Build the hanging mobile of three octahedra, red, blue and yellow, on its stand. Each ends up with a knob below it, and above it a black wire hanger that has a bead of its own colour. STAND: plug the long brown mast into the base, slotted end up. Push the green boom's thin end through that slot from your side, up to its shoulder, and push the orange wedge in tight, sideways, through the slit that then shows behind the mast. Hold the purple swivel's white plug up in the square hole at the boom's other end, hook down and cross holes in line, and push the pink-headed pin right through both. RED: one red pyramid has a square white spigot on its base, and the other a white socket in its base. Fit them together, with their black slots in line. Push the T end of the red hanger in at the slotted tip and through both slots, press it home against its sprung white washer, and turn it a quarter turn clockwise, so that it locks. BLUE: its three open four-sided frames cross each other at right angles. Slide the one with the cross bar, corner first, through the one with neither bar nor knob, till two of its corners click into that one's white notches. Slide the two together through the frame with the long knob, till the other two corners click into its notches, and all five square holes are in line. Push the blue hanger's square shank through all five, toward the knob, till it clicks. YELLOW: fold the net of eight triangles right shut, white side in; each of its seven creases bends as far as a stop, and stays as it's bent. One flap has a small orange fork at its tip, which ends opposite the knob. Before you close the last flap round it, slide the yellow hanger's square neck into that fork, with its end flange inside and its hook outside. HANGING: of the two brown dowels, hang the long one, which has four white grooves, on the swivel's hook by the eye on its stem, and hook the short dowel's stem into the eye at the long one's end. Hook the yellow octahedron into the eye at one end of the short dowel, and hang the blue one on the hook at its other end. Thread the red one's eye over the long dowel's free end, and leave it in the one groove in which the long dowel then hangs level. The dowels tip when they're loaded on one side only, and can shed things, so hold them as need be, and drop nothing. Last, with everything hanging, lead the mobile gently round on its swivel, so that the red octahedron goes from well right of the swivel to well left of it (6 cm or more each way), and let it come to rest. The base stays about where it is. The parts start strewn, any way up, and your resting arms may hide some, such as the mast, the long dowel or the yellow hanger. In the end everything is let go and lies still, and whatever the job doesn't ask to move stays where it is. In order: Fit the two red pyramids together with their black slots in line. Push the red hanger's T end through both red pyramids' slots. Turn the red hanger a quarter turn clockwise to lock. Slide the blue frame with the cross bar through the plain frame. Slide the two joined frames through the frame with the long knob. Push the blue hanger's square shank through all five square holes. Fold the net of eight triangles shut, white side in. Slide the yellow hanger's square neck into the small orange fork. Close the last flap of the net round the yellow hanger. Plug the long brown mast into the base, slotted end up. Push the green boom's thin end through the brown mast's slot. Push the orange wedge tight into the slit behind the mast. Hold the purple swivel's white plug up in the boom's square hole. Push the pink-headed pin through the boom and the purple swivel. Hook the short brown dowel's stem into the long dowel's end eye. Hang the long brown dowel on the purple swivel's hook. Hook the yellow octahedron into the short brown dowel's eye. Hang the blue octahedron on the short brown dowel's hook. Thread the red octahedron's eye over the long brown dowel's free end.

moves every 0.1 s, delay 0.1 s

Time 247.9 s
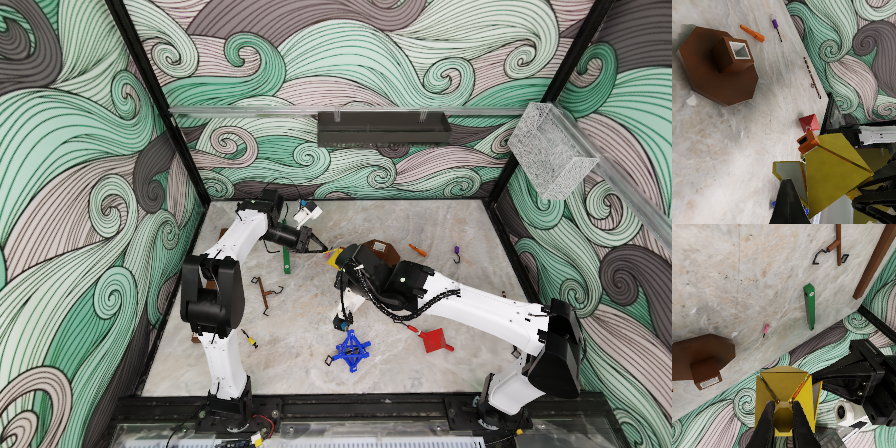C549 R503665353462572559415448508013 L493668376588547495538423449000

R487516484487492508490 L498496488495502491500
R488516486488493507490 L498495490495501492500
R489515488489494506490 L499493492496501493500
R490516488489494505490 L499494493496500494500
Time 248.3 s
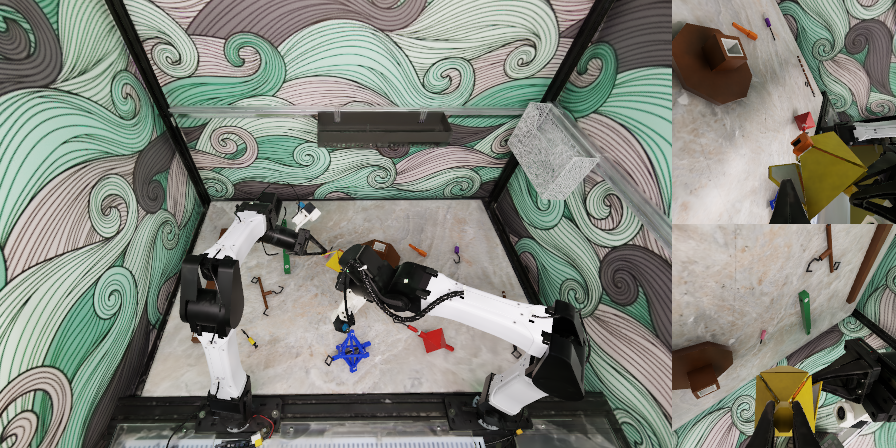C549 R502665352459572556416446508013 L493669374589544493535422449000

R491515488489494504490 L499495494495500494500
R491515488489494504490 L499495494495500494500
R491514488490495504490 L499495495496500495500
R491512489492495503490 L500497496497500497500
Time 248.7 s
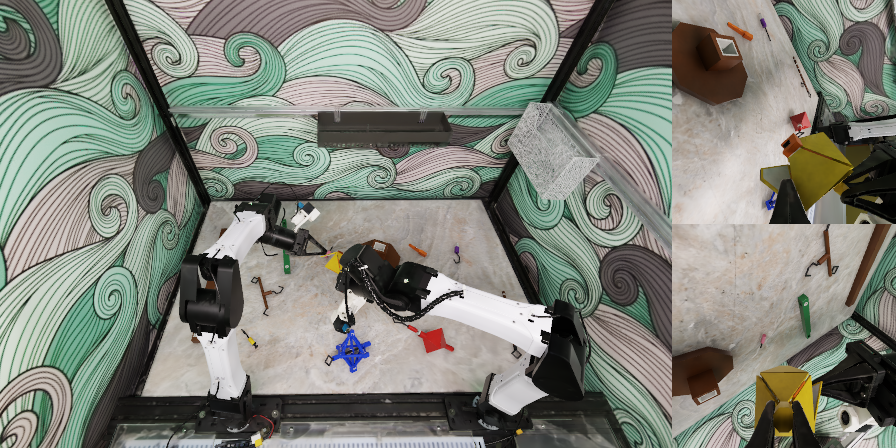C549 R502666352457573554417444509013 L493668374591541492532420450000

R492508491494495502490 L500499497
R493505493496496502490
R495504496497497501490
R497504498
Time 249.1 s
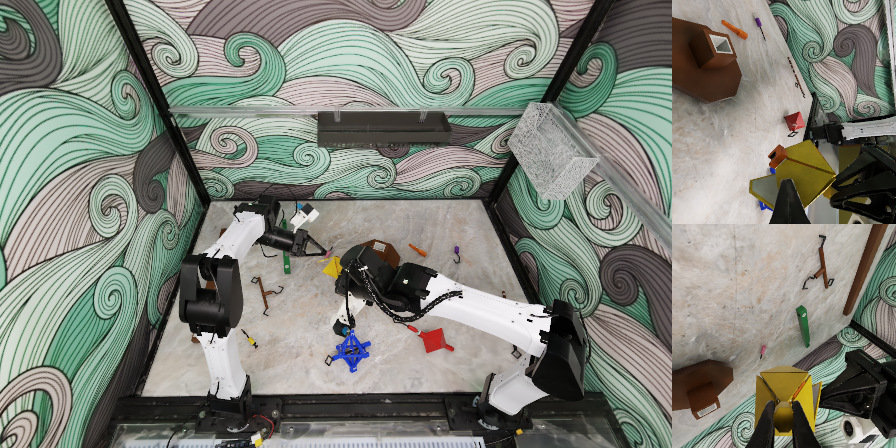C549 R500668350454574549419443509013 L493667373592539491530418452000

R499504500
R500504501
R500503501
R500502501
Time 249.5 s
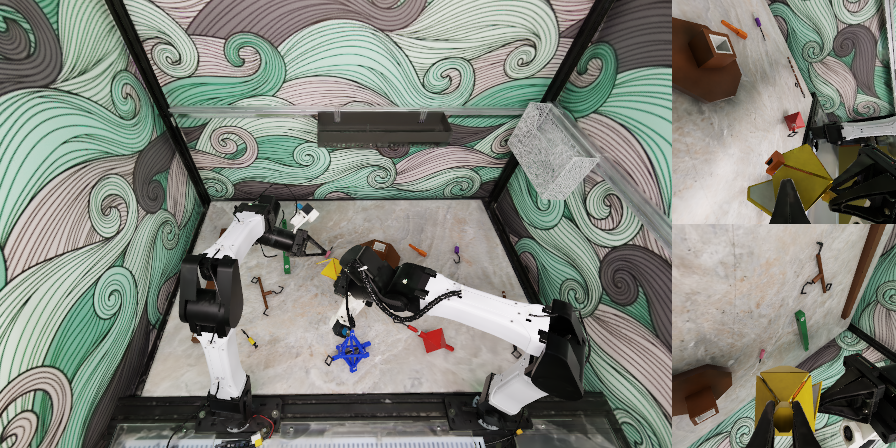C549 R500668349453574547419442509013 L493667373592539491530418452000

hold
hold
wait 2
L498504493
L497509485501498501500
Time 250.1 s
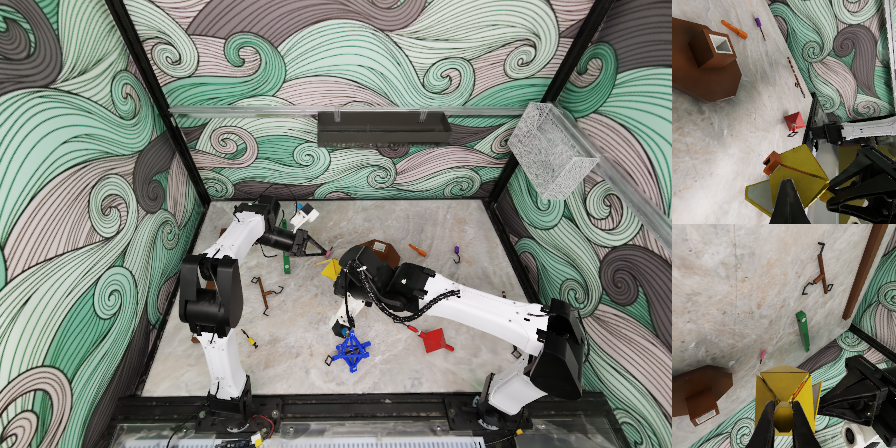C549 R500669349453575547419443509013 L493667373592539491530417452000

L500511478501499501500
L504504477504499501500
R500498501 L510498483506500501500
R500498501 L513499485505500501500
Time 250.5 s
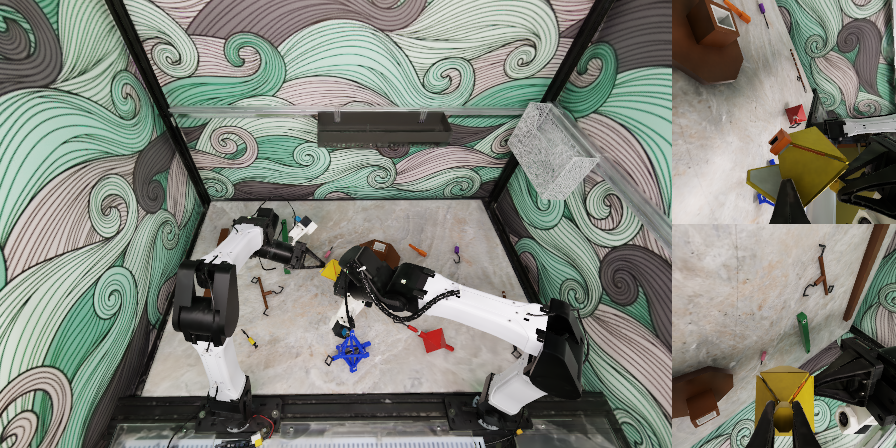C549 R500669349453575546418443509013 L492673366592539491531416455000

R500498501 L515499490504501501500
R498496502 L514498490
R497494503502500502490 L508494495
R495493503502500503490 L503492497
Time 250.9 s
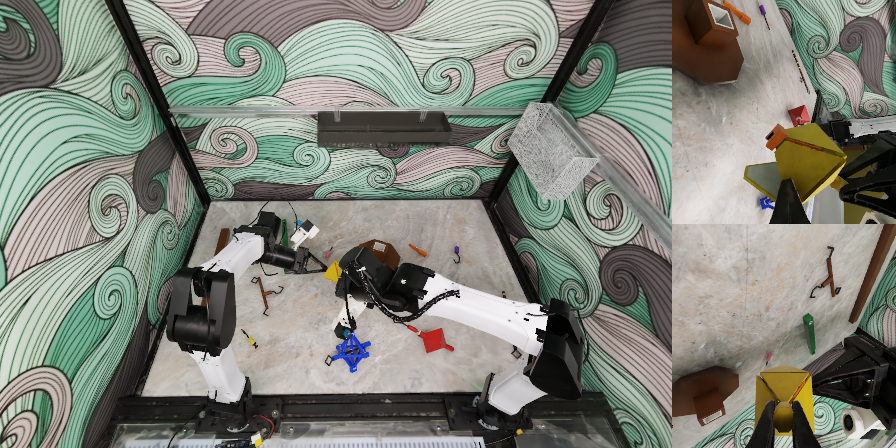C549 R501670348455577546417446510013 L493674364592539494532418453000

R495493503502500503490 L502491497
R495493503502500503490 L500490499
R496494502502500503490 L499492500
R497495501 L498493501
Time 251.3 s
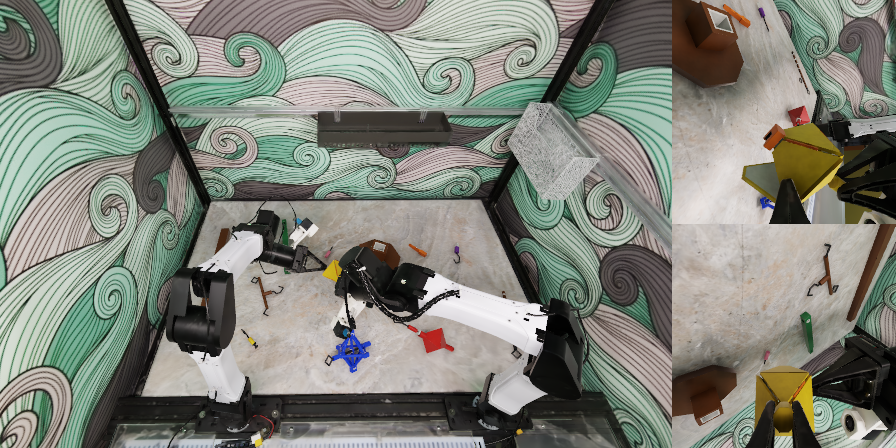C549 R500670349454576547418444510013 L492673365592540494532419451000

R499497500 L497495502
L497496502
L496497503
R502501498 L498497502
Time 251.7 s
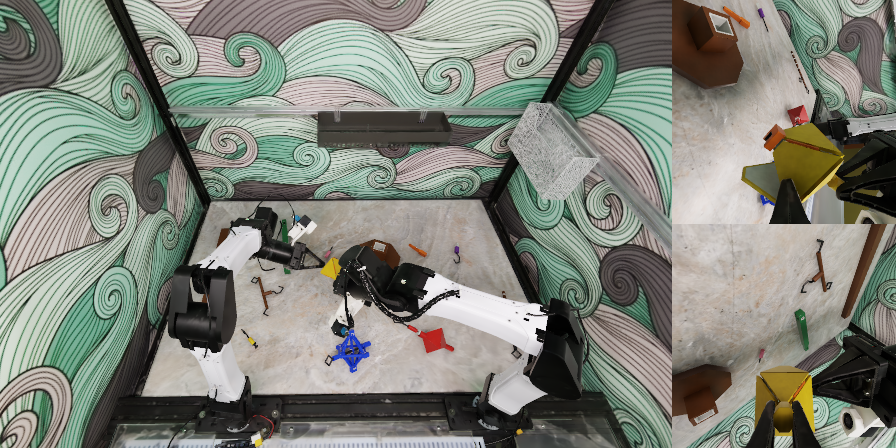C549 R499668350453574548419442509013 L491671366591540493532419451000

R503502498 L499497501
R504503497 L501497500
R504503497 L502497500
R504503497 L502497501
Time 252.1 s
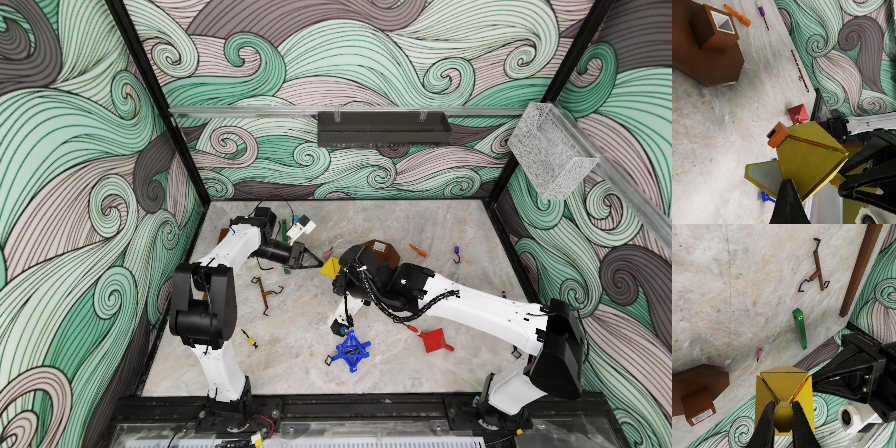C549 R499668350452573548420441509013 L490672366591540492532418452000

R504503497 L502497501
R504503498 L502497501
R504503498 L501498501
R503503498 L501498501
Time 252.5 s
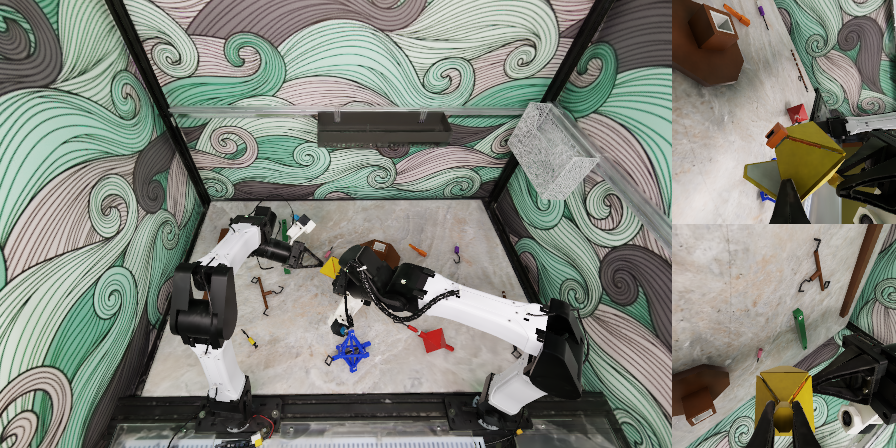C549 R499668350452573548419442509013 L490671366591540492532418452000

R502502498
R502501498
hold
hold
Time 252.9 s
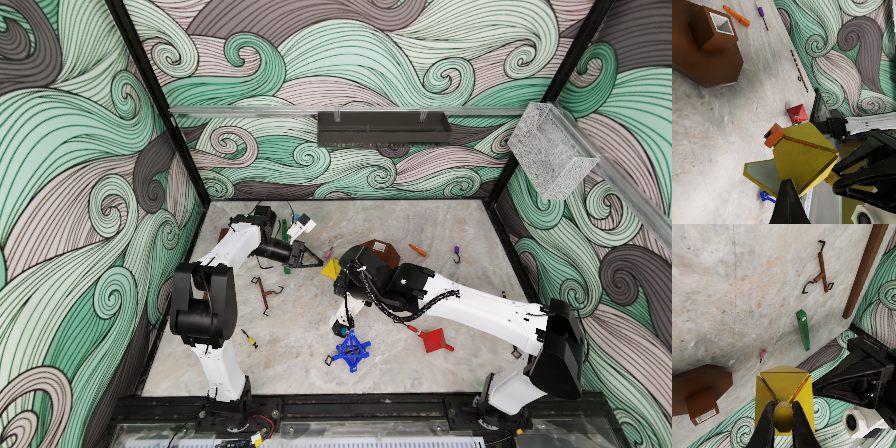C549 R500669350453574548419443509013 L490671366591540492532418452000

hold
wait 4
L496498500500500500521
R500501500 L491497501500500500521
L488496500500500500516
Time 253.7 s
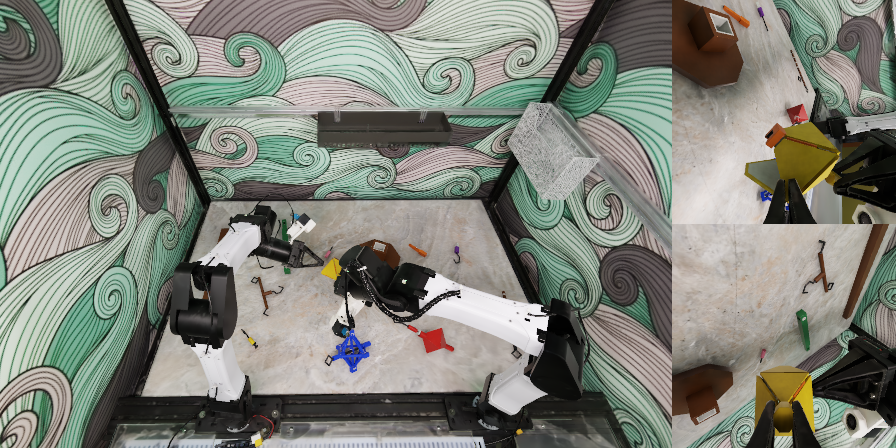C549 R500669349453574548419443509013 L490670367591540492531418451012

L486496499
L488498498
L492499497
L496500496
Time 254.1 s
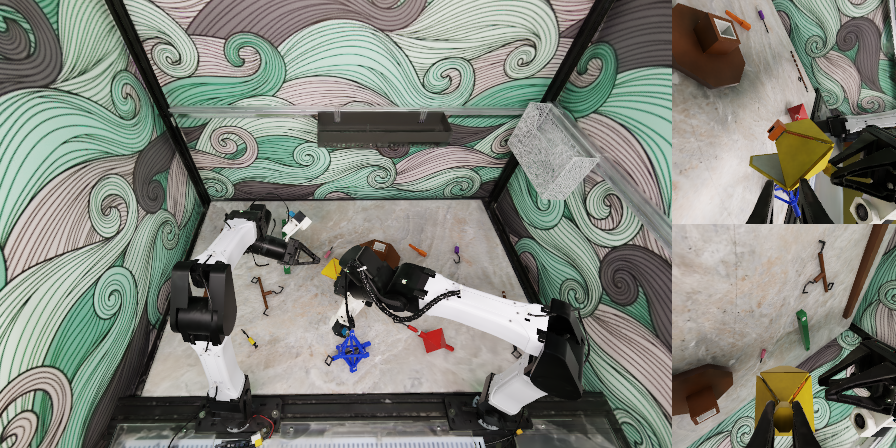C549 R500669349453574548419443509013 L487669367591540492531419451020

L497500497
R498501503498504504490 L497500498
R497501507496509509490 L497501498
R495501510494513514490 L497505496501502503500
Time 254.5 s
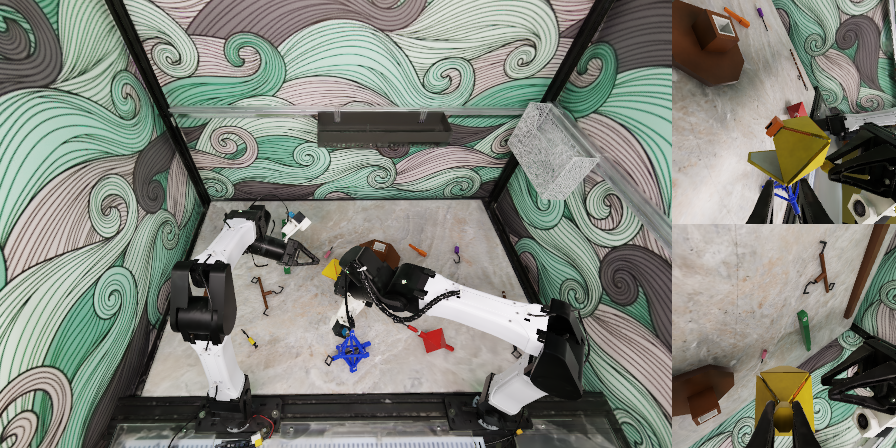C549 R500669349453575548419442511013 L487669367591540492531419451020

R494500514493517518490 L497509493503504505500
R494498516493518520490 L495517490505507509500
R493496517493519522490 L493524488507508513500
R493495517492519523490 L490529486509510516500
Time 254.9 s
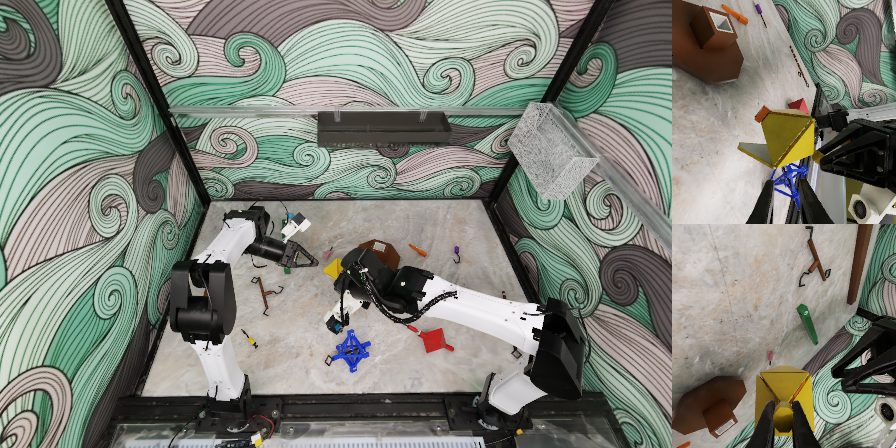C549 R500671352452572550429434526013 L486670366590542490531421447020

R493493518492519524490 L488532484509511517500
R493491518492519525490 L487533481509513518500
R494492517492518526490 L487532480509514518500
R494492516492518526490 L486530479508515518500
